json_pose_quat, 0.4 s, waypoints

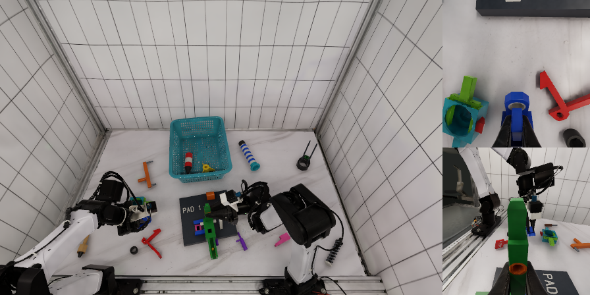R 210 -20 152, -20 98 0, 98 20 8, 14. L 216 235 69, 26 -31 -91, -94 -31 -16, 10. Camera -123 -60 886, 65 0 -76, 0 -100 0
{"right": {"position": [0.210, -0.020, 0.152], "rotation": [0.530, -0.424, -0.565, -0.468], "gripper": 0.014}, "left": {"position": [0.216, 0.235, 0.069], "rotation": [0.049, 0.782, -0.587, 0.201], "gripper": 0.010}}

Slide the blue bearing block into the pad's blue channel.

{"right": {"rotation": [0.532, -0.428, -0.565, -0.462], "gripper": 0.000}, "left": {"position": [0.232, 0.172, 0.093], "rotation": [0.179, 0.738, -0.536, 0.369], "gripper": 0.000}}
